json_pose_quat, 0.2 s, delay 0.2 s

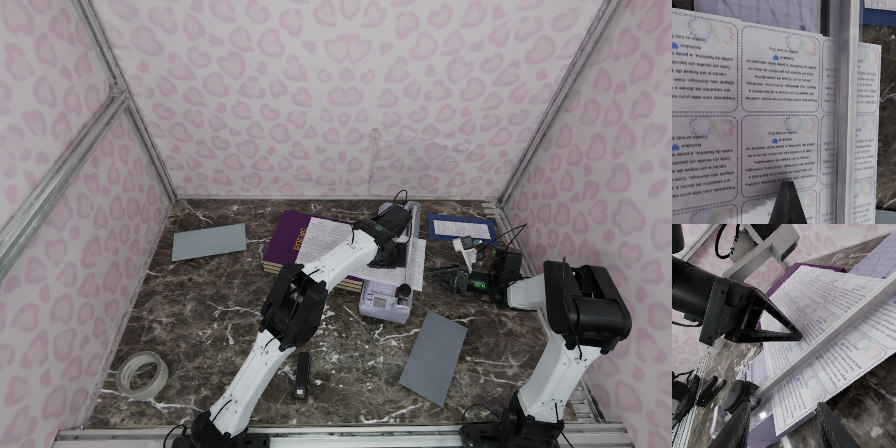R 378 -205 99, 36 91 -18, 65 -39 -65, 48. L 432 -109 77, 30 -37 -88, -27 -92 30, 0. Camera -112 101 889, 65 -5 -76, -5 -100 3
{"right": {"position": [0.378, -0.205, 0.099], "rotation": [0.524, -0.748, -0.177, -0.367], "gripper": 0.048}, "left": {"position": [0.432, -0.109, 0.077], "rotation": [0.173, 0.963, -0.108, 0.174], "gripper": 0.000}}

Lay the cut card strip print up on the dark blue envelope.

{"right": {"position": [0.437, -0.235, 0.082], "rotation": [0.673, -0.704, 0.106, -0.202], "gripper": 0.035}, "left": {"position": [0.419, -0.096, 0.053], "rotation": [0.158, 0.969, -0.108, 0.156]}}
